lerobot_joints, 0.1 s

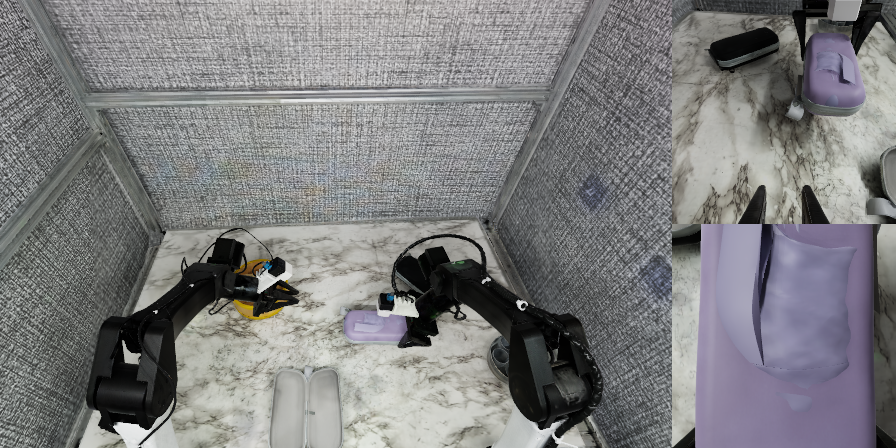R joints 9 103 74 -57 -30 -76, 318 -164 85, -3 50 -86, 100 -4 -6, 83. L joints -8 111 79 -36 62 63, 383 97 146, 4 -90 -43, -100 -6 3, 21. Camera -64 19 864, 69 -4 -72, -5 -100 1
{"right_j1.pos": 9.3, "right_j2.pos": 103.4, "right_j3.pos": 73.7, "right_j4.pos": -56.6, "right_j5.pos": -30.2, "right_j6.pos": -75.9, "right_grip.pos": 89, "left_j1.pos": -8.5, "left_j2.pos": 110.9, "left_j3.pos": 79.3, "left_j4.pos": -36.2, "left_j5.pos": 62.0, "left_j6.pos": 63.4, "left_grip.pos": 23}

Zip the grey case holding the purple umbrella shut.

{"right_j1.pos": 7.3, "right_j2.pos": 93.1, "right_j3.pos": 63.0, "right_j4.pos": -47.3, "right_j5.pos": -27.2, "right_j6.pos": -62.0, "right_grip.pos": 45, "left_j1.pos": -8.3, "left_j2.pos": 110.6, "left_j3.pos": 78.5, "left_j4.pos": -34.0, "left_j5.pos": 60.6, "left_j6.pos": 61.8, "left_grip.pos": 24}
